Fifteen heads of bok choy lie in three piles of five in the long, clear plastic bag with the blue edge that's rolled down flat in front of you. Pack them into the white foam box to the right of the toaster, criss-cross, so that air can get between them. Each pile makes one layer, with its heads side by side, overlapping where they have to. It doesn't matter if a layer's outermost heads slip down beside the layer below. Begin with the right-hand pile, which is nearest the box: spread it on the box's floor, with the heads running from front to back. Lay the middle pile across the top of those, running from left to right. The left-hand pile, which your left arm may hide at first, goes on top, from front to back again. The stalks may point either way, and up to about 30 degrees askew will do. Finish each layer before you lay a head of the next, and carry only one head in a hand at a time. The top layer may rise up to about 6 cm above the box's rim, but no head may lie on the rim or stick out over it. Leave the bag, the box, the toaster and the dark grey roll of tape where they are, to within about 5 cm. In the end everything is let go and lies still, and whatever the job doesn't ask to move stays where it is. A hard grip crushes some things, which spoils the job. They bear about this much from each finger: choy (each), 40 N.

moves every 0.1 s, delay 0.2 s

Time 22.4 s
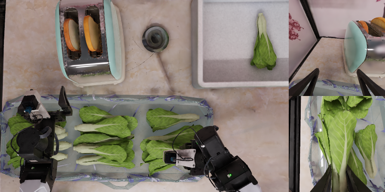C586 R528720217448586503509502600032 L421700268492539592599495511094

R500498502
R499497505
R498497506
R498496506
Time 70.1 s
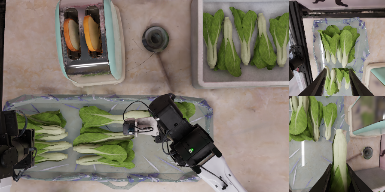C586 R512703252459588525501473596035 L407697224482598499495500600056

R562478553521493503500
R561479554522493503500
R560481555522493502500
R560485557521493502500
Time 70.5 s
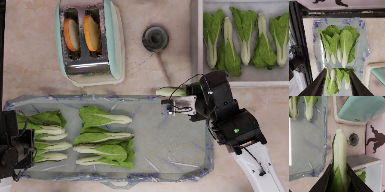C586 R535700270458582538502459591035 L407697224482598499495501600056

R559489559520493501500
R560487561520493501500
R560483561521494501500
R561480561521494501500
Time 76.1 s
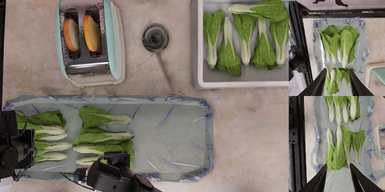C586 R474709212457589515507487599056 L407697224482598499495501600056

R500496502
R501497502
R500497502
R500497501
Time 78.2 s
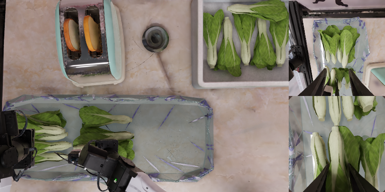C586 R462734219457589515510487599046 L407697224482598499495501600056

R492526499500499500491
R494525500500499500491
R495526499500499499491
R497527499500499499491
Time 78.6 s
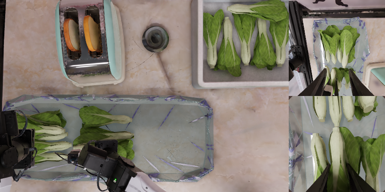C586 R461734219457589515510488599039 L407697224482598499495501600056

R499520497499499497491
R502512496498499496491
R504494495498499495491
R505477494498499495495
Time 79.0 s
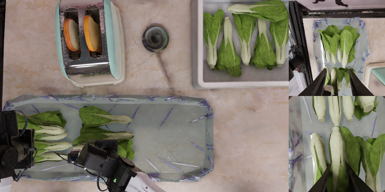C586 R462734219457589515510488599035 L407697224482598499495501600056

R499461497499499498495
R493450500501499502495
R494463499501499502506
R499481497
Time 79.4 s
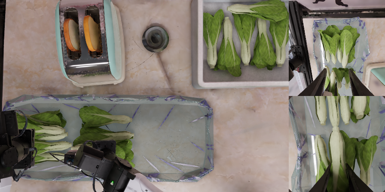C586 R460724219458589516510487599034 L407697224482598499495501600056

R504497494
R504500494
R501499496
R499498497
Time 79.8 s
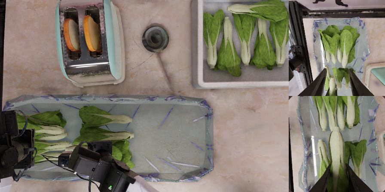C586 R460719220458589516510487599034 L407697224482598499495501600056

R499497497
R499497497
R499497498
R499498498
R499497499
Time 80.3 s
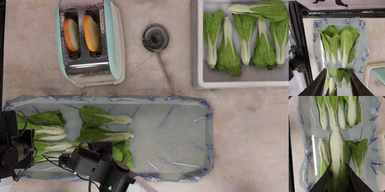C586 R460720219458590515509488599034 L407697224482598499495501600056

R500498500
R500498500
R500498500
hold
hold
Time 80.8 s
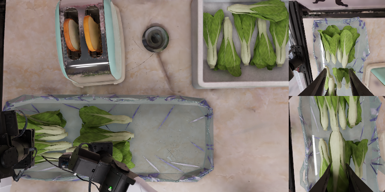C586 R460719219458589515509488599034 L407697224482598499495501600056

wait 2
R512493508502498501500
R525487516504496501500
R545477527505495501500
R556468539506496501500
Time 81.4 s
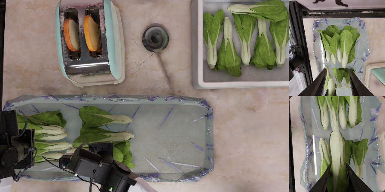C586 R463719218459590515507487599034 L407697224482598499495501600056

R565465545507496501500
R568467543506495500500
R570474539505494499500
R570478539505494498500
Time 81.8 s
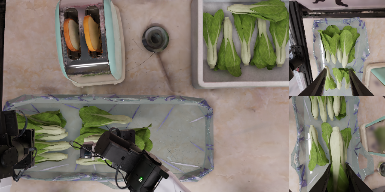C586 R482706234455587522508480598034 L407697224482598499495501600056

R568485543507493498500
R566488546508493499500
R564495550509493499500
R562500553510493500500
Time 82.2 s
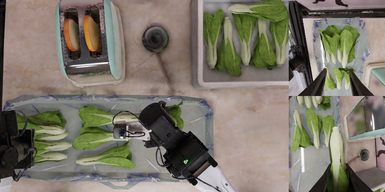C586 R505697251454584529507471595034 L407697224482598499495501600056

R560502555511492500500
R559503557512492501500
R557506560511492501500
R556508564511493501500
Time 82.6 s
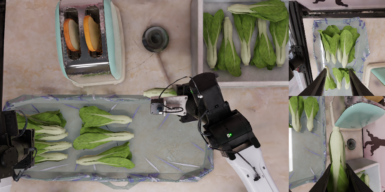C586 R527695269454580538507461592034 L407697224482598499495501600056

R556510565510493501500
R557511563510493501500
R557512562510494502500
R557515559508495502500
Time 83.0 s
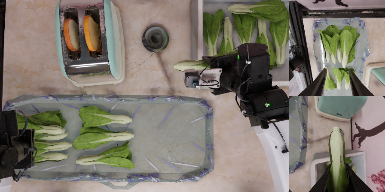C586 R548694291453574547506449586034 L407697224482598499495501600056

R548526555506496502500
R540536550504496502500
R524554539500497502500
R514566533498497502500
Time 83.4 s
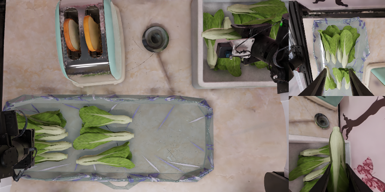C586 R566694312453567557506438578034 L407697224482598499495501600056

R504571525495498502500
R501567523496498502500
R501555518497499502500
R501545513
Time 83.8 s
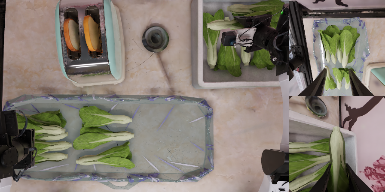C586 R569712320452569554506441580034 L407697224482598499495501600056

R500532509
R500525506499499501500
R500524502497499502527
R500524499496499502527
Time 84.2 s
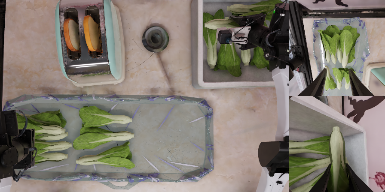C586 R569718323452568555505440580034 L407697224482598499495501600056

R499522498496499502516
R499521497496499502500
R499513489495499502500
R498502481494499502500
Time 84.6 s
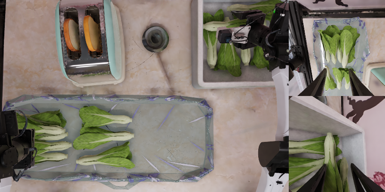C586 R569718323452568555505439579060 L407697224482598499495501600056

R498485476494499502500
R498463476497500501500
R494452474498501501500
R489456471496502501500
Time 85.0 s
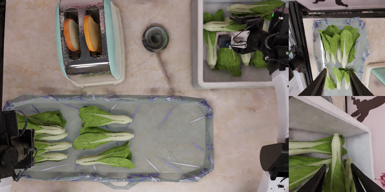C586 R569716318452570553505442582060 L407697224482598499495501600056

R477472462492503501500
R467488456489504502500
R457504443484505502500
R453507439484506501500
